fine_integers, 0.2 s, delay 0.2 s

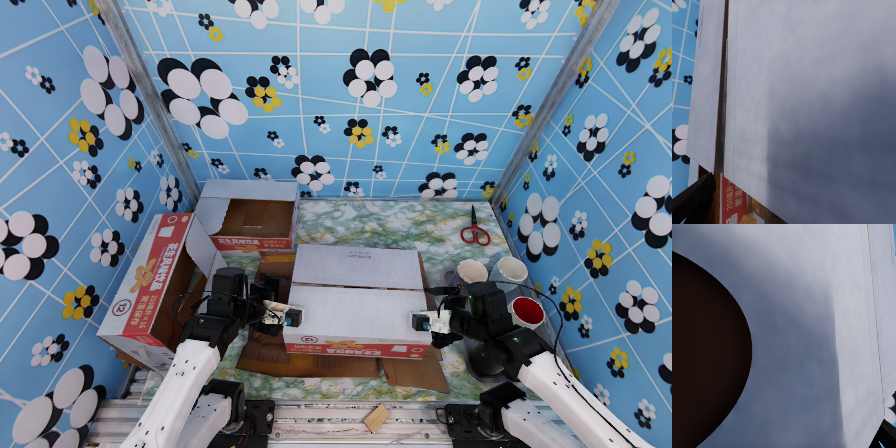R 224 -168 142, 57 51 -64, 76 -4 65, 92. L 234 190 164, 55 -57 -61, -72 5 -70, 92. Camera -124 62 886, 64 1 -76, 2 -100 1
22449,-16825,14246,17739,20981,12703,9218,23351,18979,16369,-16056,21917,-13290,9218

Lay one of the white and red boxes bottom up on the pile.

21857,-17375,14619,17124,21932,13362,9260,22482,20114,15982,-16673,22646,-14120,9260
